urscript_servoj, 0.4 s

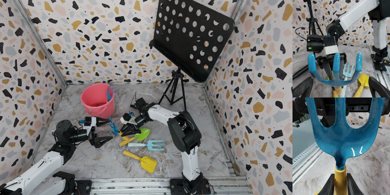R joints 34 114 79 -43 -73 -71, 233 48 146, -48 83 -29, 87 48 -9, 20. L joints -13 55 20 31 63 2, 210 101 235, 25 -97 -2, -97 -25 3, 90. Camera -134 -67 881, 64 -2 -76, -1 -100 1
servoj([0.5908, 1.9945, 1.3845, -0.7526, -1.2811, -1.2463]) # right
rq_move(200) # right
servoj([-0.2323, 0.9537, 0.3515, 0.5460, 1.1010, 0.0293]) # left
rq_move(2) # left

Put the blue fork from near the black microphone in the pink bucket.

servoj([0.5908, 1.9945, 1.3845, -0.7517, -1.2810, -1.2441]) # right
rq_move(255) # right
servoj([-0.2931, 0.9971, 0.3952, 0.5789, 1.0212, 0.0215]) # left
rq_move(1) # left
